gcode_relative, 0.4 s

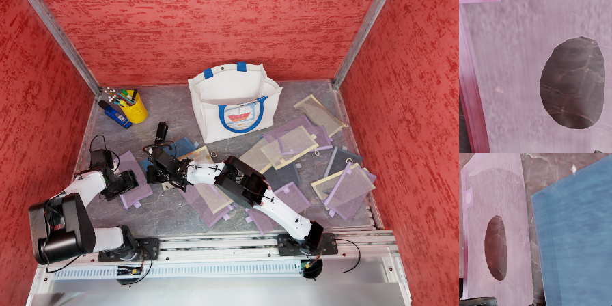R 274 278 13, 14 76 -63, 32 -64 -70, 2. L 229 357 17, 22 2 -98, 44 -89 8, 75. Camera -115 -40 934, 47 -1 -88, -3 -100 -1

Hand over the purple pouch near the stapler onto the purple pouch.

T2 G91 G1 X4.8 Y-9.2 Z1.7 A-0.7 B-0.6 C0.0 S76.2
